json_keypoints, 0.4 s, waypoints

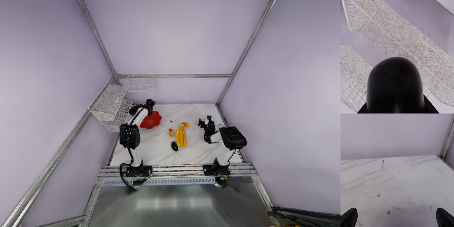R 426 -295 93, 98 -11 -19, -11 -99 0, 94. L 423 390 239, 28 92 -29, -77 4 -63, 48. Camera -135 64 872, 64 -1 -77, -2 -100 0
{"right": {"points": [309.2, -281.9, 116.3, 432.5, -238.1, 93.2, 419.9, -351.4, 92.7]}, "left": {"points": [389.3, 279.9, 273.7, 396.5, 391.0, 217.6, 449.0, 388.6, 260.7]}}

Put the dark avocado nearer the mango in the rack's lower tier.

{"right": {"points": [309.2, -281.9, 116.4, 432.5, -238.1, 93.3, 419.9, -351.4, 92.8]}, "left": {"points": [391.7, 280.0, 277.7, 415.2, 391.9, 239.4, 433.0, 390.9, 254.8]}}
